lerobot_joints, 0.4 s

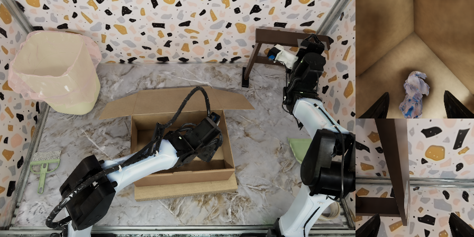R joints -9 117 85 29 14 -90, 597 -448 266, 91 -41 -4, 4 0 100, 88. L joints -55 116 87 -28 -10 -14, 321 -93 87, 45 -34 -82, -60 -80 0, 68. Camera -4 -1 850, 48 0 -87, 0 -100 0
{"right_j1.pos": -8.8, "right_j2.pos": 116.7, "right_j3.pos": 84.6, "right_j4.pos": 28.5, "right_j5.pos": 14.3, "right_j6.pos": -90.3, "right_grip.pos": 95, "left_j1.pos": -54.9, "left_j2.pos": 116.4, "left_j3.pos": 87.5, "left_j4.pos": -28.3, "left_j5.pos": -9.7, "left_j6.pos": -14.3, "left_grip.pos": 73}

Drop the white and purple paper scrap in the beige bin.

{"right_j1.pos": -8.6, "right_j2.pos": 120.4, "right_j3.pos": 85.9, "right_j4.pos": 31.9, "right_j5.pos": 14.4, "right_j6.pos": -90.3, "right_grip.pos": 95, "left_j1.pos": -54.9, "left_j2.pos": 117.3, "left_j3.pos": 83.6, "left_j4.pos": -23.2, "left_j5.pos": -9.7, "left_j6.pos": -13.6, "left_grip.pos": 72}
